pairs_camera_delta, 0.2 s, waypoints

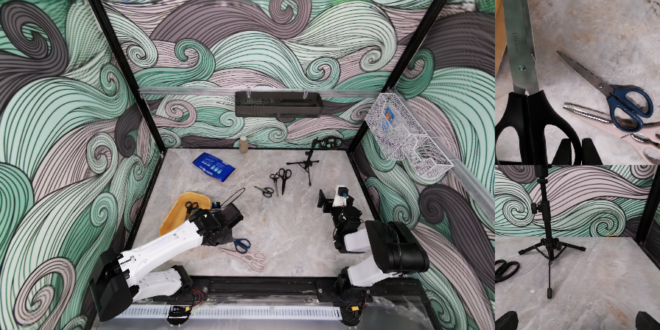R 379 124 903, 6 -68 73, 100 3 -6, 89. L -106 276 780, -1 41 91, 99 -10 5, 7. Camera 893, 1 -64 -77

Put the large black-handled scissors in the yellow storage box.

R: position x=+0 y=+0 z=+0 grip=+1 | L: position x=-38 y=-14 z=-7 rotation rx=-1.3 ry=+1.9 rz=+4.9 grip=-6
